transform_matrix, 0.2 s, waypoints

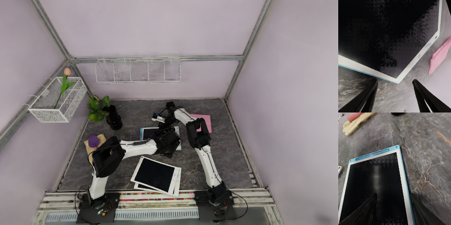R 433 2 23, -13 69 -71, 96 -9 -26, 68. L 283 -101 31, 37 -35 -86, 68 -53 51, 71. Camera -112 -61 874, 64 -1 -77, -2 -100 0
right matrix: 0.241 0.962 -0.129 0.433 0.721 -0.088 0.687 0.002 0.649 -0.259 -0.715 0.023; gripper: 0.068
left matrix: 0.632 0.679 0.374 0.283 0.774 -0.527 -0.352 -0.101 -0.042 0.511 -0.858 0.031; gripper: 0.071

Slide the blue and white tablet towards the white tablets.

right matrix: 0.222 0.967 -0.123 0.434 0.712 -0.075 0.698 0.006 0.666 -0.243 -0.705 0.029; gripper: 0.067
left matrix: 0.628 0.670 0.395 0.287 0.776 -0.506 -0.377 -0.105 -0.053 0.543 -0.838 0.043
